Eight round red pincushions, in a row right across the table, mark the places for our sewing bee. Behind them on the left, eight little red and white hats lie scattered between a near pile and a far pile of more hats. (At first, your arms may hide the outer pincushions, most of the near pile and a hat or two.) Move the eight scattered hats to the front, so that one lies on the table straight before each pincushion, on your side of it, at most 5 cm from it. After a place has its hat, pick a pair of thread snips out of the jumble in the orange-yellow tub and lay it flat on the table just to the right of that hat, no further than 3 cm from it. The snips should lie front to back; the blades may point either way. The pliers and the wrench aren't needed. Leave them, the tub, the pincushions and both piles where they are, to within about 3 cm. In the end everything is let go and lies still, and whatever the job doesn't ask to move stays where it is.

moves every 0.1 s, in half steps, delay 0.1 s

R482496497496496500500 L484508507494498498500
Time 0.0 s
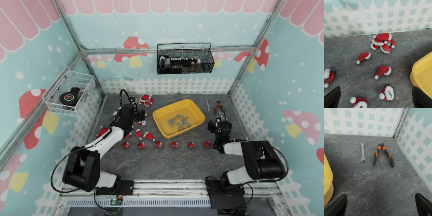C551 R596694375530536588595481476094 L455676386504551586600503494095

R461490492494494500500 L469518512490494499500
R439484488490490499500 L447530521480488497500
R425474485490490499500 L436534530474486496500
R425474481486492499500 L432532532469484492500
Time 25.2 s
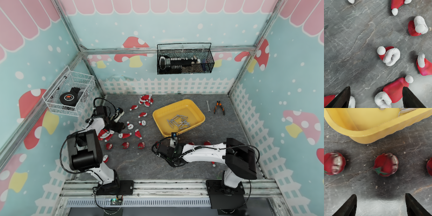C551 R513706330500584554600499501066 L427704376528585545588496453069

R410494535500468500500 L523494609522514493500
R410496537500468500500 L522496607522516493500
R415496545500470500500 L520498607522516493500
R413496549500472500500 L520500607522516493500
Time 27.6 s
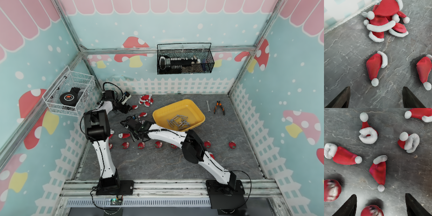C551 R460703357474586543587502549066 L434705417544571554578499437069

R495512510
R497510510
R495510510
R495508512
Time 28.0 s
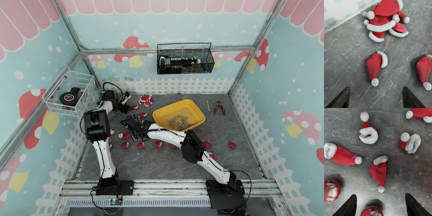C551 R459704357474587542587501550066 L434705417544571554578499437069

R497508510
R496504508
R494498504
R492496502
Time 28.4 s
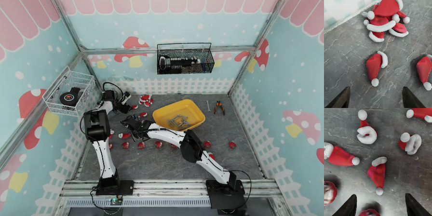C551 R460705358475587542586500551066 L434705417544571554578499437069

R494496500
R496496500
hold
hold
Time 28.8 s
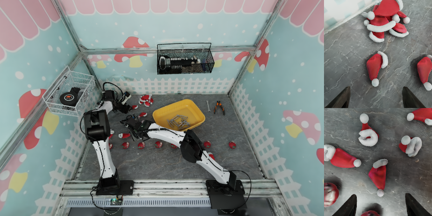C551 R459705358474587543586501551066 L434705417544571555578500437069

hold
R498516502500494500500 L504514506
R496530506500486500500 L511528513
R494548508500478500500 L517542521
R499560510500472498500 L522548525
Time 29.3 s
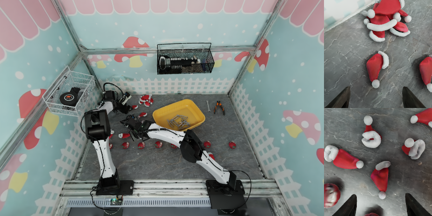C551 R458706359471586542584502554066 L435708418544571554578499437069

R497556512500476498500 L522540527
R493550512500478500500 L516532529504496502500
R489546509500486500500 L510524527506496504500
R492546504500490498500 L508522526504496504500
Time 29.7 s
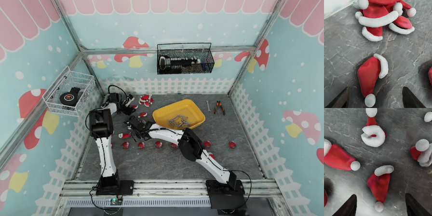C551 R457713361467586539578502563066 L438716421546572553577498436069

R496542502500494498500 L505518524504496504500
R496534504 L505516522
R498524506 L505512516
R500520504 L503508512
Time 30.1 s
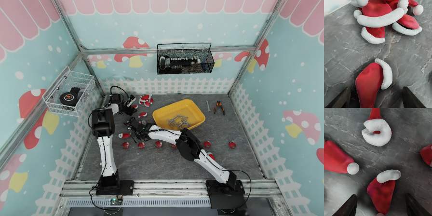C551 R456719362466586538576501565066 L440720424545571554577500436069

R502516504498500498495 L500506508500496502495
R502510504498500498495 L498506506498496502495
R502508502498500498492 L498506504498496502492
R506508500498500498492 L498506502498496502492
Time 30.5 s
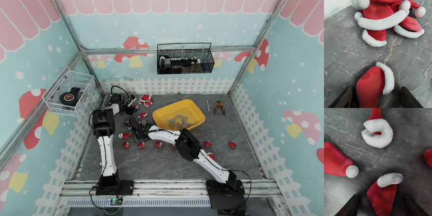C551 R455719362465586538576501566059 L440720425545570555577500436062

R508510500498500498492 L498506500498496502492
R508510498498500496492 L498506500498496502492
R506510498498500496492 L498506498498498502492
R506508496498500496492 L498506498498498502492
